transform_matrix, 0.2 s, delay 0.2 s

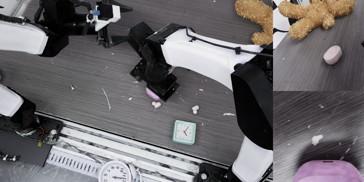R 207 -21 41, 1 4 -100, -42 -91 -4, 87. L 317 84 172, 42 -89 -17, -85 -32 -41, 78. Camera -96 -56 703, 38 11 -92, 28 -96 0
right matrix: 0.907 -0.422 0.014 0.207 -0.422 -0.906 0.036 -0.021 -0.002 -0.039 -0.999 0.041; gripper: 0.087
left matrix: -0.311 -0.855 0.416 0.317 -0.312 -0.321 -0.894 0.084 0.897 -0.408 -0.167 0.172; gripper: 0.078

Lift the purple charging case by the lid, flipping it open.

right matrix: 0.907 -0.420 -0.003 0.206 -0.420 -0.907 0.035 -0.027 -0.018 -0.031 -0.999 0.034; gripper: 0.082
left matrix: -0.312 -0.855 0.415 0.317 -0.312 -0.320 -0.894 0.084 0.897 -0.408 -0.167 0.172
